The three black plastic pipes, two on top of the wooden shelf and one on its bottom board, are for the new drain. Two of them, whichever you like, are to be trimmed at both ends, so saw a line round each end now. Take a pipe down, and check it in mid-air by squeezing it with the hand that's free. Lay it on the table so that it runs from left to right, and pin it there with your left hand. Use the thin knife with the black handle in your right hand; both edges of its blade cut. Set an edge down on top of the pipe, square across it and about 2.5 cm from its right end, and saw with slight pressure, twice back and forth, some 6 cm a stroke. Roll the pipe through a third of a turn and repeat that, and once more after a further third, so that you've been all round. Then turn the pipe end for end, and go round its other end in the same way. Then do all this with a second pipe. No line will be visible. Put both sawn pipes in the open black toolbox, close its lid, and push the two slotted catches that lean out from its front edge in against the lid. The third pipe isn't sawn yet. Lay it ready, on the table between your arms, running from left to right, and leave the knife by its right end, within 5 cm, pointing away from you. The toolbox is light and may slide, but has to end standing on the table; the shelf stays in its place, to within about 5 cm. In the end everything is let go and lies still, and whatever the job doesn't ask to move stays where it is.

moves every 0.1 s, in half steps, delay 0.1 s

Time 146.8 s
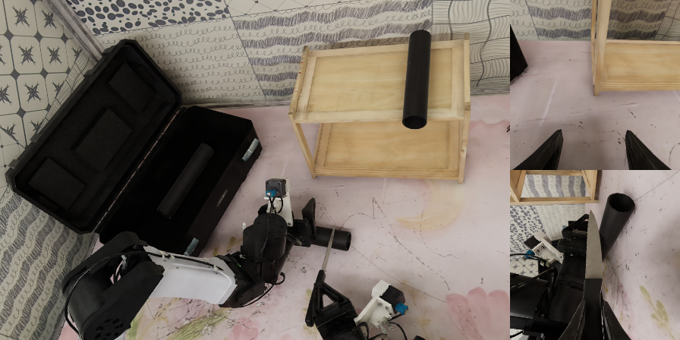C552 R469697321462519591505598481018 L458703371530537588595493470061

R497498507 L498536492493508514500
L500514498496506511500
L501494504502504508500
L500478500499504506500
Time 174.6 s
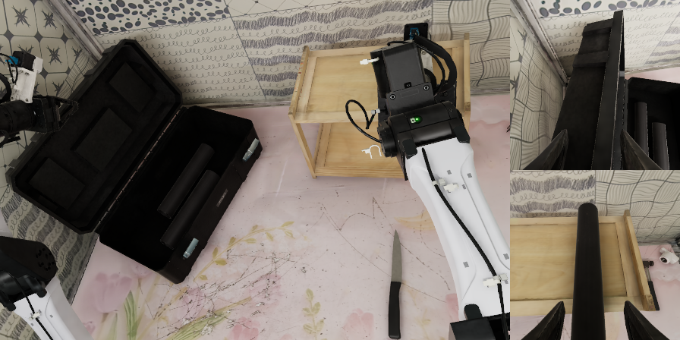C552 R524649378517563576598501478060 L353639410529564571593497464051

R498508500 L500516500
R498508500 L500510500
R498508500 L500506500
R498508500
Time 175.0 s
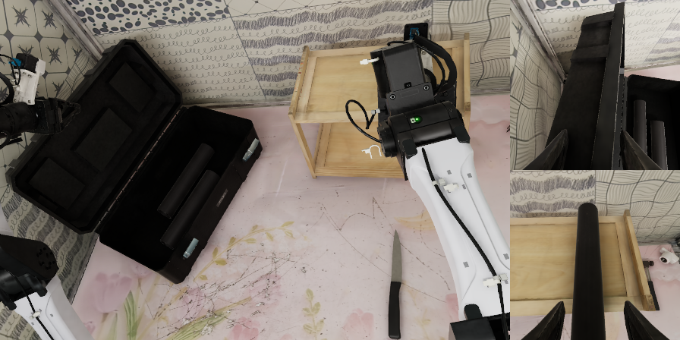C552 R524649378517563576598501478060 L353640410529565570593496464051

R498508500
R496510503 L502504500
R495512503 L505506497498502500500
R493518506496496501500 L509504494496502501500
R489524508496496501500 L514506487494502501500
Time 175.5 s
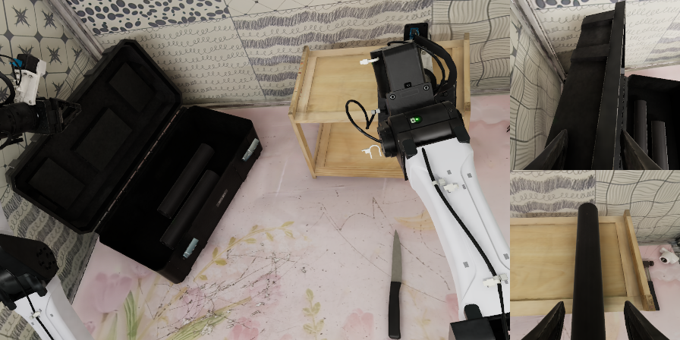C552 R524649378517563576598501478060 L353641411529565570593496464051

R490536512494494501500 L521504482495502503500
R489546517494494501500 L528504478495504505500
R490560520494494501500 L539498472498504509500
R491572524494494501500 L546494466498504513500
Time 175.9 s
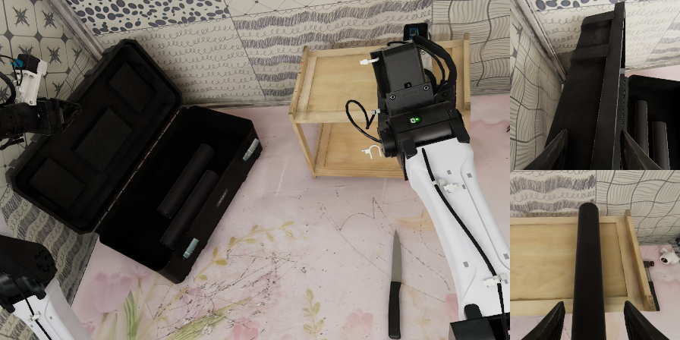C552 R524650378516563576598501478060 L353641411528565571593498464051

R493572524494496501500 L559490459504504520500
R493564524496496503500 L569486455507504525500
R494548522 L578486450513502534500
R493538518 L585490446516502540500
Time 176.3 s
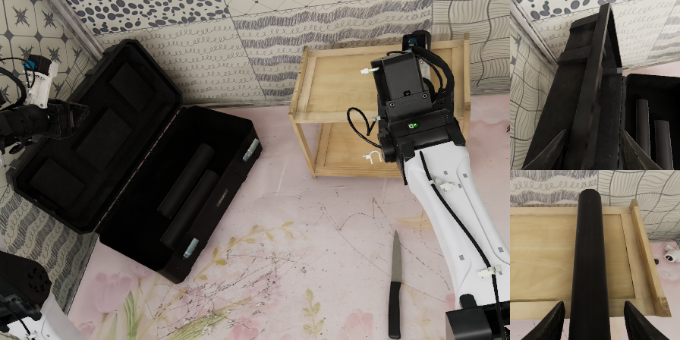C552 R524656379516564575598500479060 L362639406521563575593512464051

R493534516 L594498442520502547500
R493536514 L594508442523500551500
R494536511494496501500 L587520446525498554500
R494536511494496501500 L578528452528496558500
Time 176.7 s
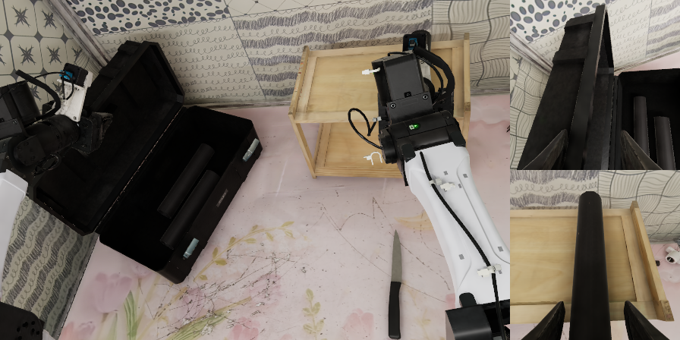C552 R524656380516563576598501479060 L377638397511558581587534464051

R494534509494498501500 L567536458530494559500
R497526507 L560542463530492559500
R498510502 L550546465532488557500
L542548467532486555500
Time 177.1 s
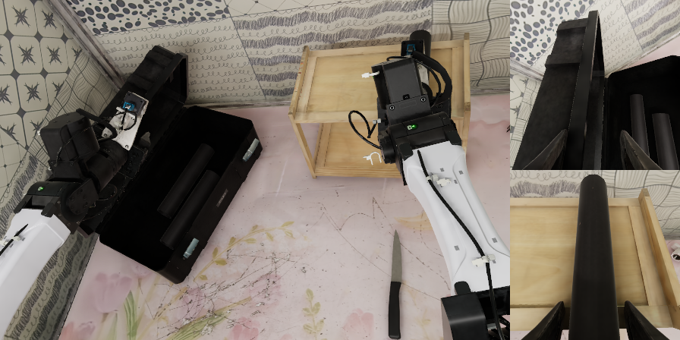C552 R523661381514566574598501480060 L397647387502546589570563466051

R500494500 L530548467533484550500
R500496500 L520544467532480547500
R500496500 L509538472533478540500
R500496500 L503534477536476536500
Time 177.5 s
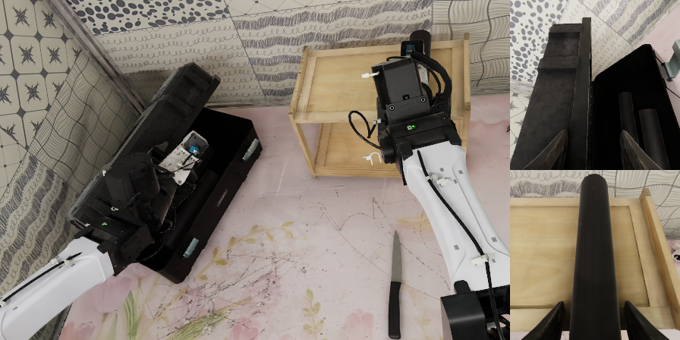C552 R523661381514566574598501480060 L410660381498538592553579469051

R500496500 L499528484534476528500
R500496500 L493522487535474521500
R500496500 L481500496533474514500
R500496500 L471486500534472507500
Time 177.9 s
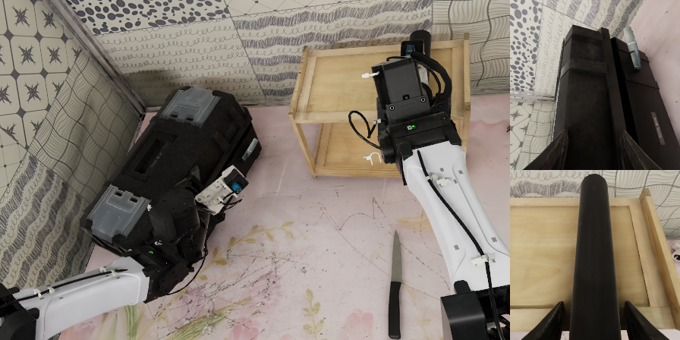C552 R523661381514566574598501480060 L416676376491530595536590475051

L485482499531480504500
R500496500 L497492495527486503500
R500496500 L504496491523490502500
R500496500 L510504488517492503500
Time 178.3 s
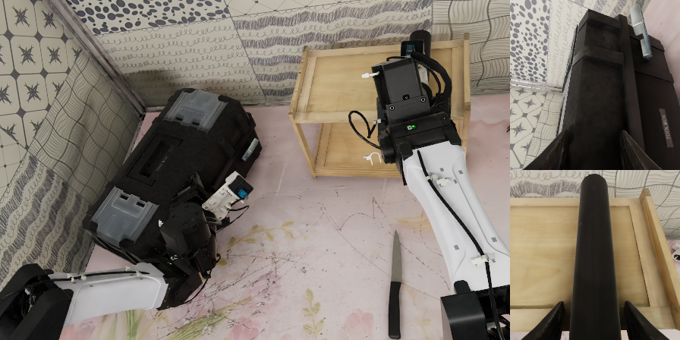C552 R523661381514566574598501480060 L415678376485519597535593487051

L520502480511494502500
L529500474507494503500
L546490464501494496500
L553478461500492488500
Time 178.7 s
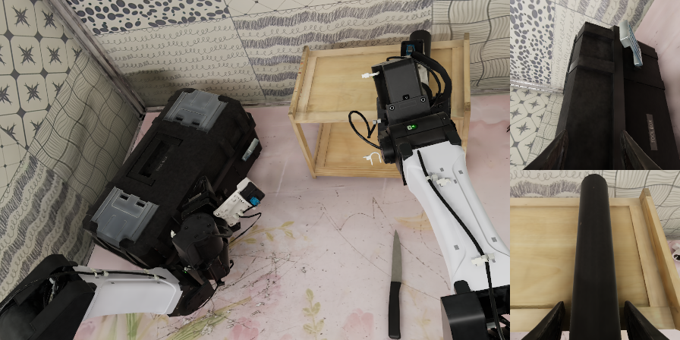C552 R523661381514566574598501480060 L421680373486517598533594489051

L555466468492490463500
L554458477484488442500
L545474501475486415500
L540500518466486401500
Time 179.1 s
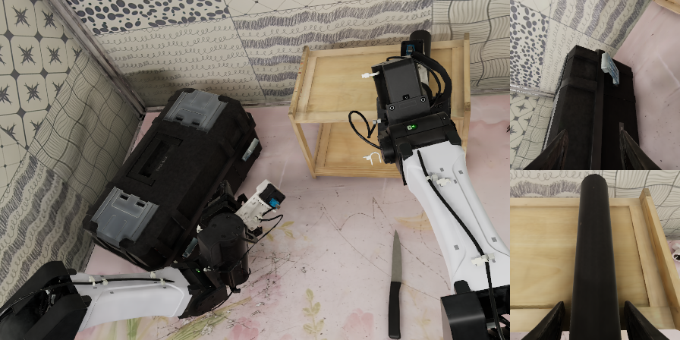C552 R523661381514566574598501480060 L432677369490525596548586483051

L543550540458490394500
L546584556451492391500
L547592560455494401500
L549580551462498412500
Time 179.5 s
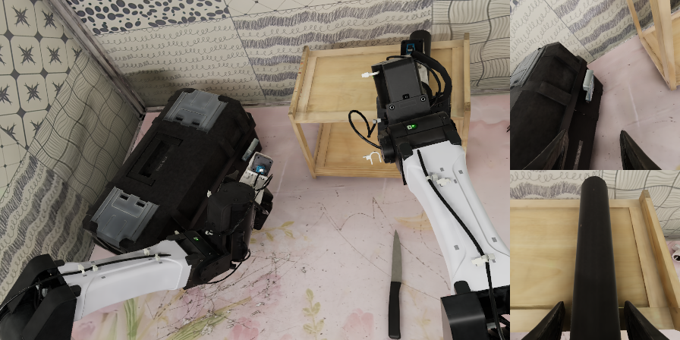C552 R523660381514565574598501480060 L438683376503544590583549473051

L540536529479500437500
L532498518491500457500
L523474512501498475500
L515468513505498483500
